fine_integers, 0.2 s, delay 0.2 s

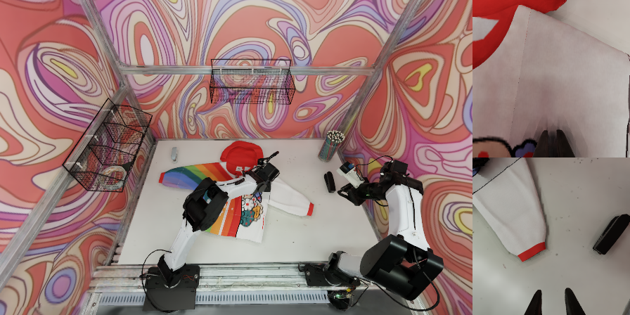R 261 -362 198, 46 33 -82, 57 -82 -2, 19. L 395 -58 45, 55 -13 -82, -12 -99 7, 7. Camera -126 66 878, 64 -1 -77, -1 -100 0
26069,-36166,19778,-27053,-8323,-8339,1899,39474,-5777,4540,28999,-1491,8868,670

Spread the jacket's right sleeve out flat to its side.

26083,-36162,19797,-27048,-8321,-8350,2018,39270,-6442,3269,29502,-1444,8987,264
